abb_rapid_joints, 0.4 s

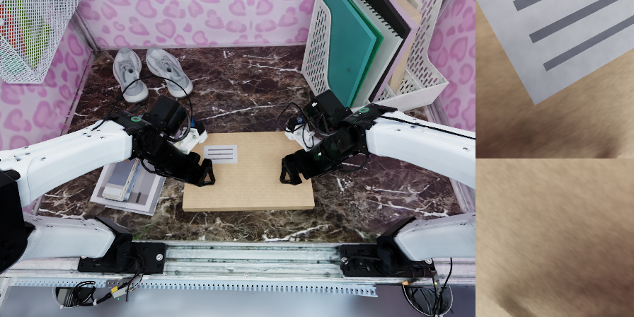R joints 34 78 45 -42 -17 11, 191 -116 77, 4 37 -93, 44 -84 -32, 89. L joints -30 75 42 -43 18 -10, 186 137 72, 4 -38 -92, -37 -86 34, 89. Camera -119 1 713, 49 5 -87, 2 -100 -4
T_ROB_R: MoveAbsJ [33.8,77.7,44.7,-42.4,-16.9,10.5], vmax, fine, tool0;
T_ROB_R: g_MoveTo 89.0;
T_ROB_L: MoveAbsJ [-29.9,75.1,41.6,-42.8,17.7,-10.0], vmax, fine, tool0;
T_ROB_L: g_MoveTo 89.0;

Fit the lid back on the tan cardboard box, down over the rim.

T_ROB_R: MoveAbsJ [34.6,79.6,45.5,-42.9,-17.7,10.6], vmax, fine, tool0;
T_ROB_L: MoveAbsJ [-30.9,77.5,42.5,-43.3,17.5,-10.4], vmax, fine, tool0;
